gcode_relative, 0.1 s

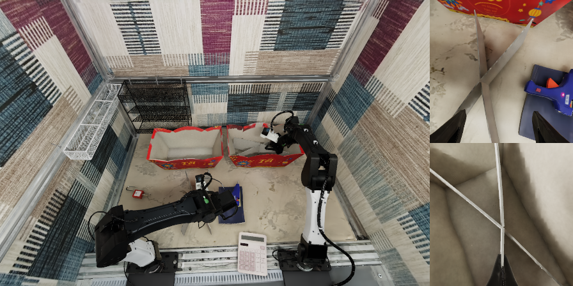R 527 -245 90, 24 54 -80, 90 -43 -1, 2. L 208 99 148, 59 14 -80, 24 -97 1, 77. Camera -106 46 903, 64 0 -77, -1 -100 -1

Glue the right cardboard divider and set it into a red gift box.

T1 G91 G1 X-1.3 Y0.0 Z-2.7 A0.1 B0.7 C0.1 S0.0
T2 G91 G1 X-0.4 Y0.8 Z-5.0 A0.0 B-0.3 C0.9 S77.6
